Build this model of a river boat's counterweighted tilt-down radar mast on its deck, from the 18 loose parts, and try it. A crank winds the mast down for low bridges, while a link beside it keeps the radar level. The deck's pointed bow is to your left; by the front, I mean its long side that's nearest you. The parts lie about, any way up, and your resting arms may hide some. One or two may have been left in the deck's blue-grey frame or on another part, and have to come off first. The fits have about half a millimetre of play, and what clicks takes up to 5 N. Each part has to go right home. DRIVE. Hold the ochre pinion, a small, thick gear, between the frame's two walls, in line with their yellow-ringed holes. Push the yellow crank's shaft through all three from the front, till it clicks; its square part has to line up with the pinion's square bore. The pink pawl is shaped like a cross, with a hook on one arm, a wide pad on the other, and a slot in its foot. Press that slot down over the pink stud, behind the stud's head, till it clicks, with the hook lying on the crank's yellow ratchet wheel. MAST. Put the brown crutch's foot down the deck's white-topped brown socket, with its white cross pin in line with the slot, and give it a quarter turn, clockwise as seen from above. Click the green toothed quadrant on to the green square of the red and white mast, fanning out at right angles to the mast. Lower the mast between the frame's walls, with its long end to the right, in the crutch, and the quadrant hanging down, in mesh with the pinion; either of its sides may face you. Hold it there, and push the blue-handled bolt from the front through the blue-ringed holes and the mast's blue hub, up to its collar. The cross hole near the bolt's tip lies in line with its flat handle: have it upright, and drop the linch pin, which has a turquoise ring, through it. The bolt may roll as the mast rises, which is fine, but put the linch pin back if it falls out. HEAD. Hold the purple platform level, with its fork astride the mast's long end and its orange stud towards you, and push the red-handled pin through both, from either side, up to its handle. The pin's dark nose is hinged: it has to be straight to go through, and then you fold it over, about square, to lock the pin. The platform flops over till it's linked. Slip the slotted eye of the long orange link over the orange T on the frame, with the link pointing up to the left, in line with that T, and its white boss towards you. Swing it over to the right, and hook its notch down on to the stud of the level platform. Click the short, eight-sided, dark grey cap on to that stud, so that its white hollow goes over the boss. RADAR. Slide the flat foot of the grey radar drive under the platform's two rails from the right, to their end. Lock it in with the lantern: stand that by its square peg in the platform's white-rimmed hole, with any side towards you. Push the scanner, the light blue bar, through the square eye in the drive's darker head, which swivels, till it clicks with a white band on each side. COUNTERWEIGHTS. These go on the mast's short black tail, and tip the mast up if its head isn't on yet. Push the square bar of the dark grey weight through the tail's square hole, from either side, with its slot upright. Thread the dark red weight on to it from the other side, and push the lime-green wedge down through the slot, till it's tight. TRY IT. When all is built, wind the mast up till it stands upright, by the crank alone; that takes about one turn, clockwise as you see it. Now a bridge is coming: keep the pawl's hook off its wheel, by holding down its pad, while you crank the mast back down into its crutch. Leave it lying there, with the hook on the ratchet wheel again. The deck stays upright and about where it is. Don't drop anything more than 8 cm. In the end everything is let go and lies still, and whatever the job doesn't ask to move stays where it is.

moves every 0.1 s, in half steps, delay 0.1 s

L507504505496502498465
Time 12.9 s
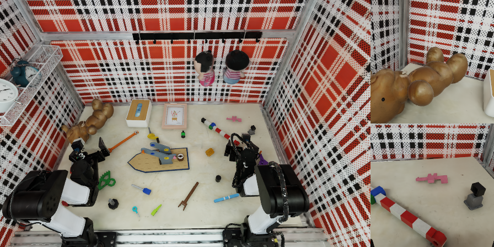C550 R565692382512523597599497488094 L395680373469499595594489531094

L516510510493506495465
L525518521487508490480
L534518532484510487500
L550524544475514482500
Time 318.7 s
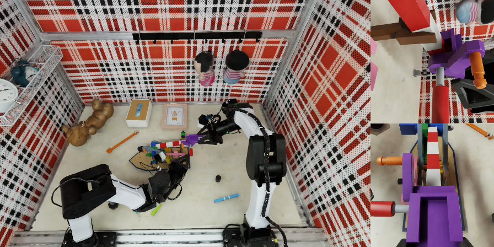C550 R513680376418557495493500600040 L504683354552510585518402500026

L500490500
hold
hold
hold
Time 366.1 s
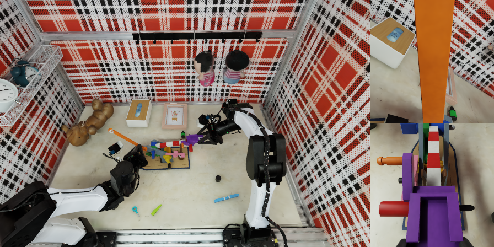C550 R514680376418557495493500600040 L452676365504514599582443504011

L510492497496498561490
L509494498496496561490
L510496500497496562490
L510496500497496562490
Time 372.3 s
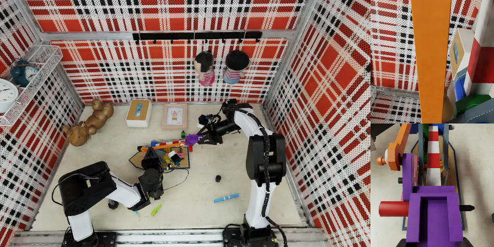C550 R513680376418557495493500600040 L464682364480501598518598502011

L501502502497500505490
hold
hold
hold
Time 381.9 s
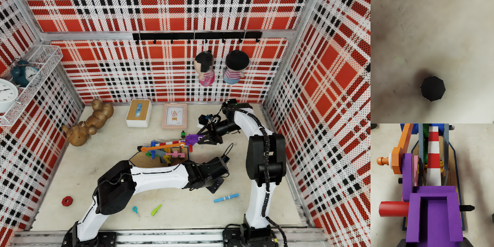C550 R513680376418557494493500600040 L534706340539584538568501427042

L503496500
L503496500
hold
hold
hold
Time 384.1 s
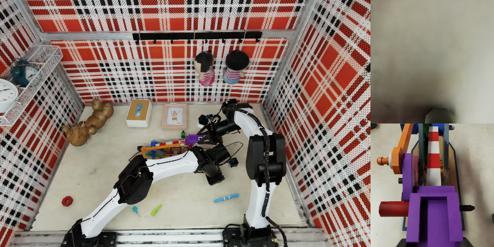C550 R513680376418557494493500600040 L539716346537592512527502404042

L502508490
L500508490
L500508490
L499508493
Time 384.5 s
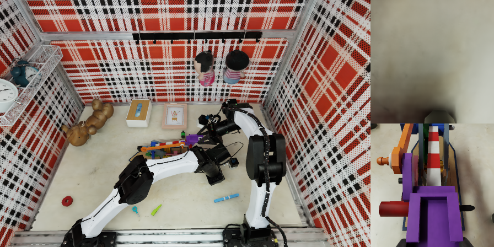C550 R513680376418557494493500600040 L539717346538592511525501403042

L499506493
L499504496
hold
hold
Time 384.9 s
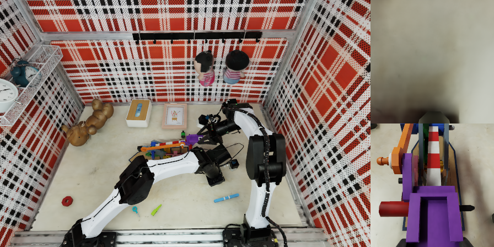C550 R513680376418557494493500600040 L539718345537592510524501403042

L498500501500500500460
L498500501500500500460
L498500501500500500478
L498500501500500500478
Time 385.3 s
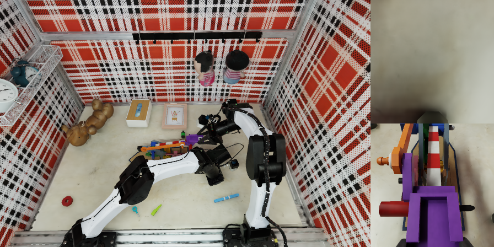C550 R513680376418557494493500600040 L539718345537592510524501403023

L498500501500498500478
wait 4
L497492503
L494484502
L491464502
L488444502502500499490
L489432506516508497490
L497418513530516493490
L504412530554528489490
L516410547574536486490
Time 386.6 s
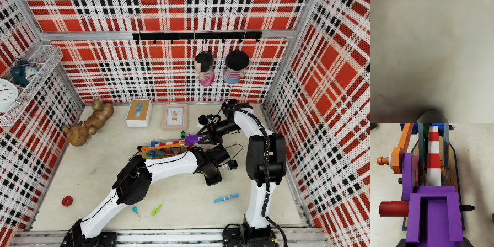C550 R513680376418557494493500600040 L536716345535593513520506402023

L519406554589540486490
L520402561599540485490
L508382563610536489490
L498362567619534490490
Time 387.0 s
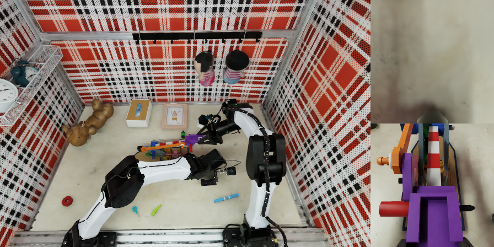C550 R513680376418557494493500600040 L533712349540583538497543410023

L475342560625524495490
L458326553630518496490
L442324540621506498490
L433328532611498499490
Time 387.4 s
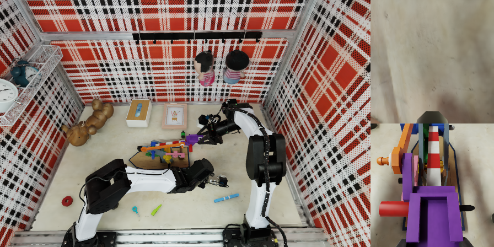C550 R513680376418557494493500600040 L524704352544562565480577440023

L434340524594490497490
L433354517579484494490
L434368508565482493490
L432380502555480494490
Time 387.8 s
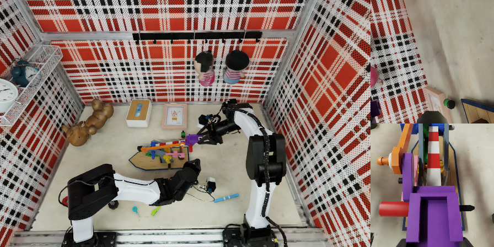C550 R513680376418557494493500600040 L513692354542535584472593475023

L426390504547480494490
L423400507543478493490
L440414519535482492490
L457424530527486488490
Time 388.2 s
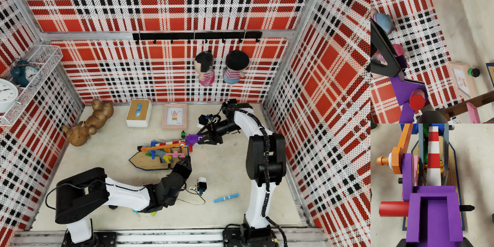C550 R513680376418557494493500600040 L502685353536520591467594492023

L478432534518490485490
L481442534513490484490
L488450520510494487490
L495454512508496485490
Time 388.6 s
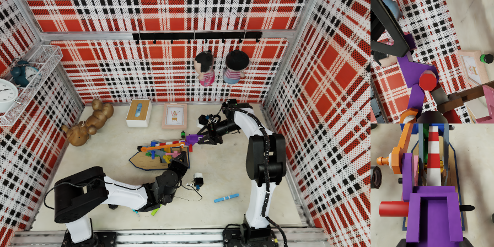C550 R513680376418557494493500600040 L499681357532515594467594497023

L498454510508496485490
L498454510508496485490
L498454510508496485490
L498456510507496484490
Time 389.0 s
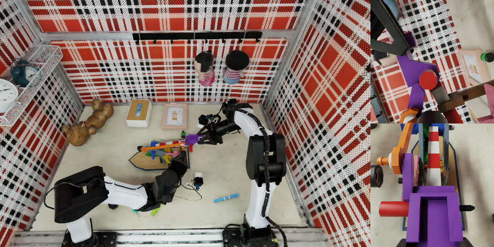C550 R513680376418557494493500600040 L499681357532514594467594497023

L496458508507498486490
L498464507505498488490
L498472504504498492490
L501486502
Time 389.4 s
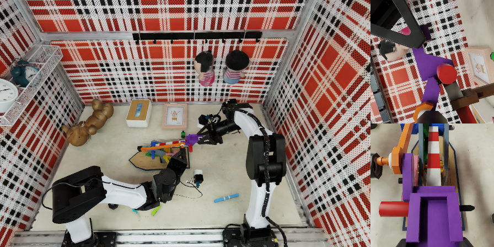C550 R513680376418557494493500600040 L499676358532509594473596500023

hold
L497506500
L499506498
L499506498
L499506498
L499506498
L500506500
L500506500
L500506500
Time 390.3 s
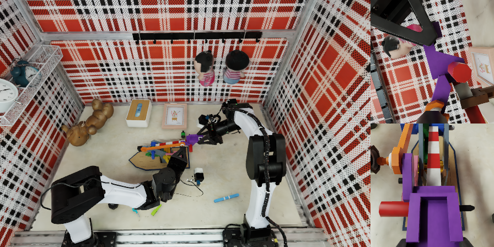C550 R513680376418557494493500600040 L499675358531509595473596500023

L500506500
L500504500
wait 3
L500502503
L500502503
L499504506
L499502506
L499502506
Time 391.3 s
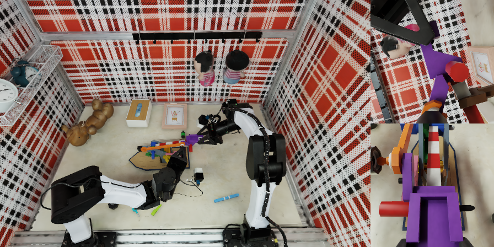C550 R513680376418557494493500600040 L498675358531509595473596499023

L501502504
L502502506
L502502506
L505502506
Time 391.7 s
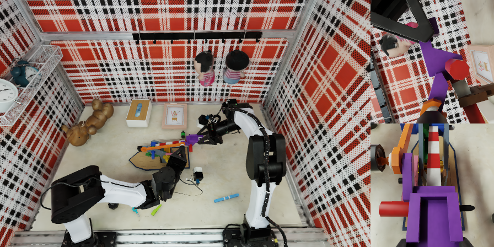C550 R513680376418557494493500600040 L498675359530509595473596499023

L505502506
L505502506
L505502509
L505502509
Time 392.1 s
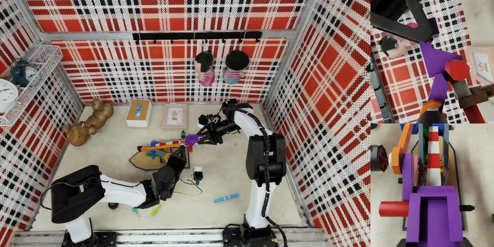C550 R513680376418557494493500600040 L498675359531509595473596499023

L503502510
L503502510
L503500510
L505500512
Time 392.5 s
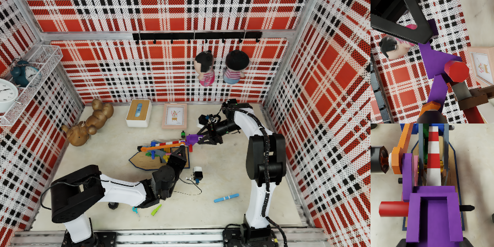C550 R513680376418557494493500600040 L498676360532510594473596499024

L503500510
L503500510
L502500509
L502500509
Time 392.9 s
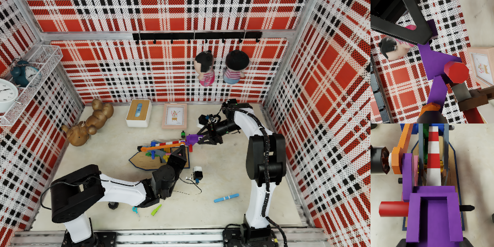C550 R513680376418557494493500600040 L498676360532510594472596499024

L504500507
L503500503
hold
hold
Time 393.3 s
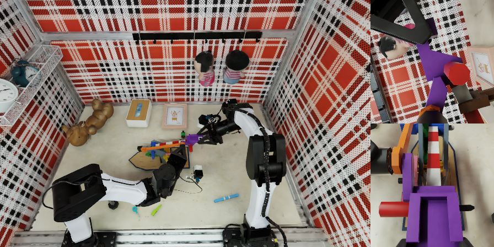C550 R513680376418556495493500600040 L498676361531510595472596499024

hold
hold
L501498502
hold
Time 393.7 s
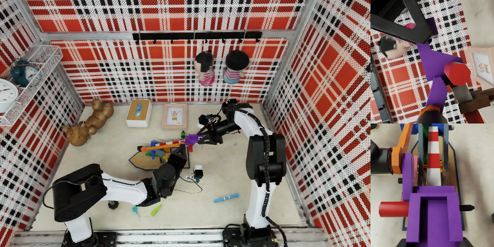C550 R513680376418556495493500600040 L498676361531510595473596499024

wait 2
L500498513
L501498517
L500500518
L500500510
L499500508
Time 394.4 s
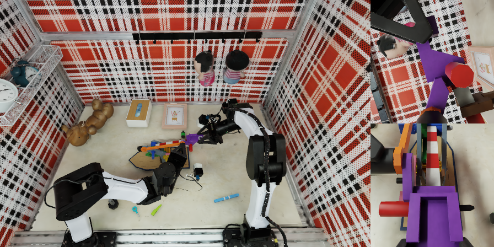C550 R513680377418556495493499600040 L498676363531509595473596499024

R501500494 L499498508
R501500494 L499500508
R501500494 L499500508
R501500494 L500498510
R501500494 L499498508
R501500494 L499500508
R501500494 L501500507
R501500494 L501498507
R501500494 L501498507
R501500494 L499498506
R501500494 L499498506
R501500494 L499500506
R501500494 L499498506
R501500494 L499498506
R501500494 L501498504
R501500494 L500500500
R501500494
R501500494
R501500494
R501500494
R501500494
R501500494
R501500494
R501500494
R501500494
R501500494
R501500494
R501500494 L500500497
R501500494 L502500493
R501500494 L501500492
R501500494 L500500490
L500500490
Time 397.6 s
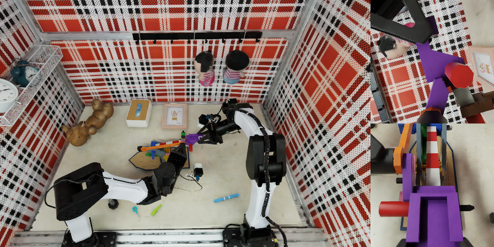C550 R513680377418556495494499600040 L498676363531509595473596499024

L501500492
L499500493
L499500493
L499500493
L499500493
L499500493
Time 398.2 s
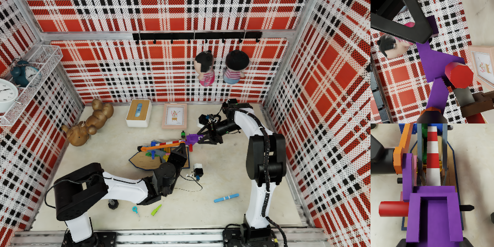C550 R514680376418556495494500600040 L498676363530509595473596499024

L501500494
L499500496
hold
hold
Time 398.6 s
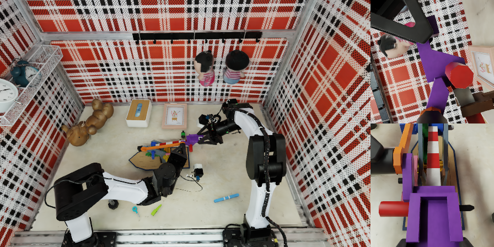C550 R514680376418557494494500600040 L498676363531509595473596499024

hold
L499502496
L499502496
hold
R501500504
R501500504 L498502486
R501500504 L499502483
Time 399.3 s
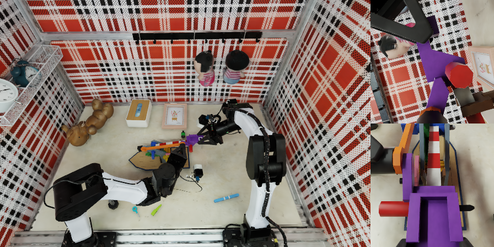C550 R513680376418557494493501600040 L498676362531509595473596500024

R498500504 L500502484
R498500504 L501502492
R498500504 L499500496
R501500504 L499500496
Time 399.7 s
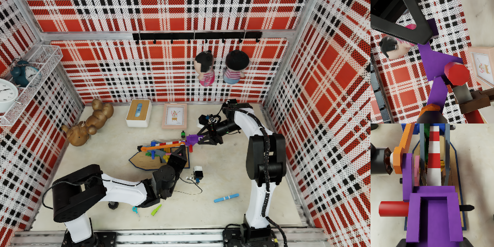C550 R513680376418557494493501600040 L498676360531509594473596500024

R501500504 L500500490
R501500504 L500500487
L500500490
L497502497
L496502501
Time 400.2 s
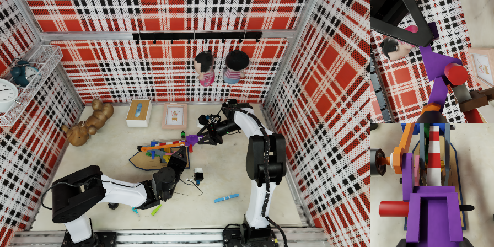C550 R513680376418557494493501600040 L499676359532509594473596500024

L497502500
L500500500500500500490
hold
hold
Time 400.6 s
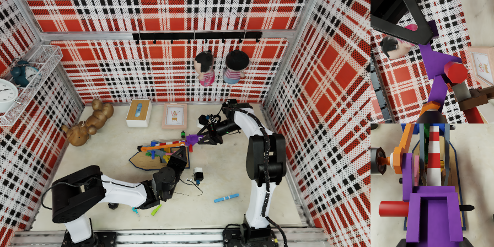C550 R513680376418556494493500600040 L498676359531509595473596500024

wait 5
L500498503
L497498505
L498498507
L498498507
L499500508
L499500508
L499500511
L497500513
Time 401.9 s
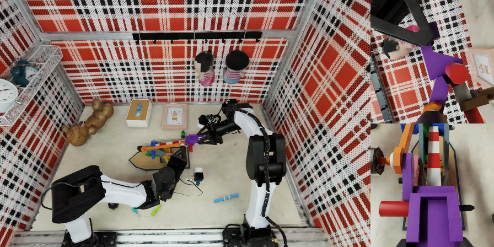C550 R513680376418556494493500600040 L499675359532509594473596500024

L496500514
L499500514
L499500514
L499500514
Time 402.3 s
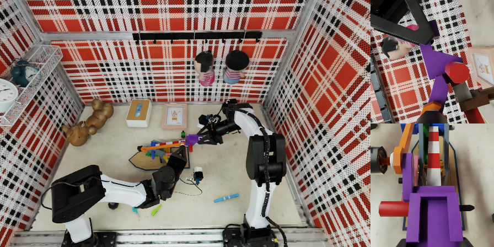C550 R513680376418556494493500600040 L498675360532509594473596500024

L499500514
L500498513
L500498513
L500498513
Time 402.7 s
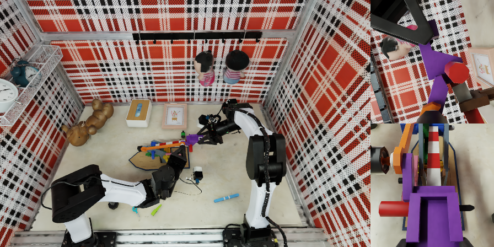C550 R513680376418556494493500600040 L498676360532509594473596500024

L500498513
L499498511
L500498510
L501496507
L502498506
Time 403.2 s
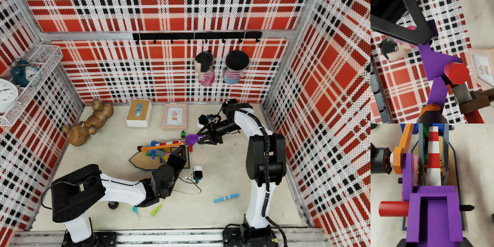C550 R513680376418556495493500600040 L498676361533510594472596500024

L501498504
L501498504
hold
hold
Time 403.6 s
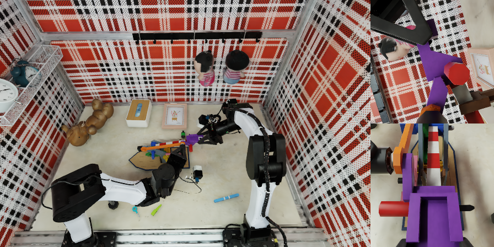C550 R513680376418556495493499600040 L498676361532510594472596499024

hold
L502496499
L502496499
L502498499
L502498499
hold
L500498497
